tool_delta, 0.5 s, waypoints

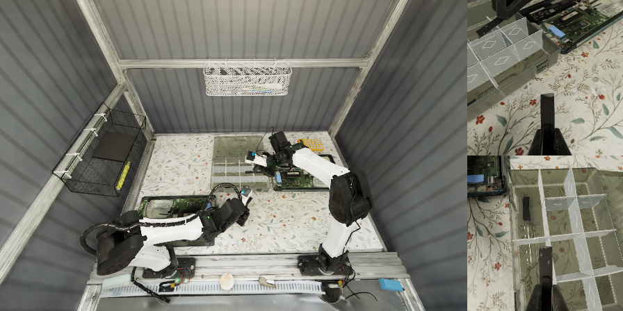R 90 732 502, -63 76 14, 11 -9 99, 10. L 38 757 346, 50 57 65, 79 0 -62, 10. Camera 876, -1 78 63, 100 1 0

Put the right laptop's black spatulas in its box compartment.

R444487541511469506490 L500500500500500500490
